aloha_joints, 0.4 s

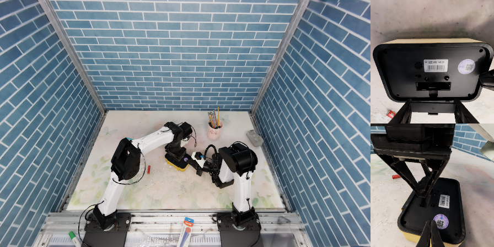R joints 19 119 21 81 -46 -15, 294 -77 54, 39 90 -21, 92 -39 2, 0. L joints -43 130 112 -71 0 -9, 317 -2 77, 0 0 -100, -58 -81 0, 52. Camera -135 -42 899, 65 -1 -76, -1 -100 1
[-0.756, 2.263, 1.953, -1.242, 0.000, -0.153, 0.56, 0.330, 2.086, 0.365, 1.406, -0.809, -0.257, 0.00]

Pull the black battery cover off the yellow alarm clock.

[-0.700, 2.250, 2.039, -1.354, 0.085, -0.015, 0.51, 0.300, 1.887, 0.335, 1.160, -0.834, -0.284, 0.15]
